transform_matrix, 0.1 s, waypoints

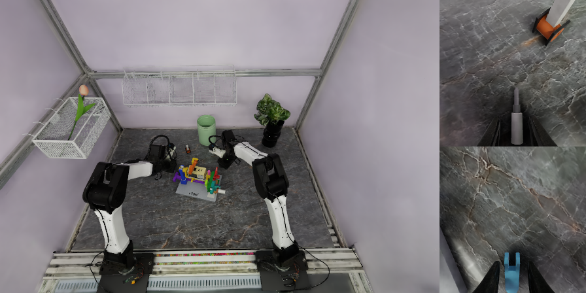R 459 -81 23, 23 31 -92, 82 -58 1, 33. L 469 194 14, 59 -20 -78, -32 -95 0, 30. Camera -117 -55 878, 63 -1 -77, -2 -100 0
right matrix: 0.530 0.816 0.229 0.459 0.755 -0.578 0.311 -0.081 0.386 0.008 -0.922 0.023; gripper: 0.033
left matrix: 0.742 -0.323 0.587 0.469 -0.254 -0.946 -0.200 0.194 0.620 -0.001 -0.785 0.014; gripper: 0.030

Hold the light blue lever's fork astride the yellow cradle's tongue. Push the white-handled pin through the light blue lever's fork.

right matrix: 0.540 0.812 0.219 0.456 0.750 -0.583 0.313 -0.082 0.382 -0.004 -0.924 0.018
left matrix: 0.746 -0.331 0.578 0.467 -0.256 -0.944 -0.210 0.193 0.615 0.009 -0.788 0.011; gripper: 0.029
